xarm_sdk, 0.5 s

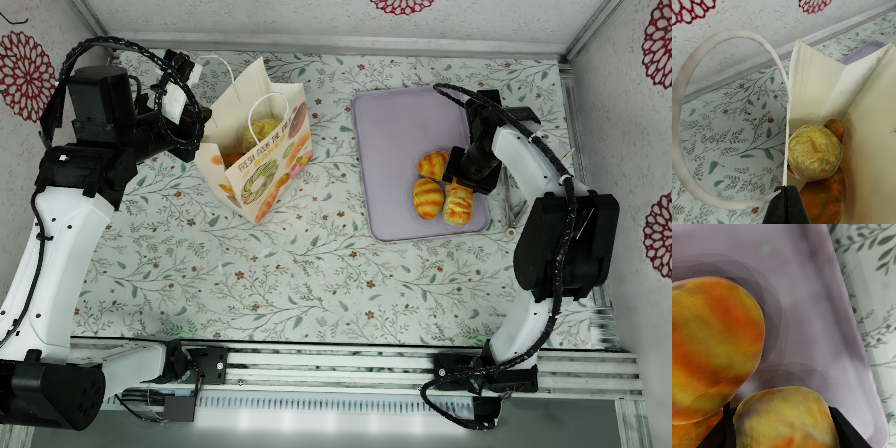R 388 -273 43, -1 0 -100, -32 -95 0, 52. L 401 221 275, 69 -41 -60, -52 -85 -2, 2. Camera 35 1 874, 29 0 -96, 2 -100 1
right.set_servo_cartesian([388.4, -272.9, 42.6, 180.0, 0.9, -18.5])
right.set_gripper_position(475)
left.set_servo_cartesian([401.5, 221.5, 274.6, -178.3, -53.0, -33.0])
left.set_gripper_position(15)

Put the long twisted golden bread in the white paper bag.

right.set_servo_cartesian([408.3, -196.1, 155.2, 188.9, -13.4, -7.6])
right.set_gripper_position(423)
left.set_servo_cartesian([401.4, 221.4, 274.5, -178.3, -53.0, -32.9])
left.set_gripper_position(0)
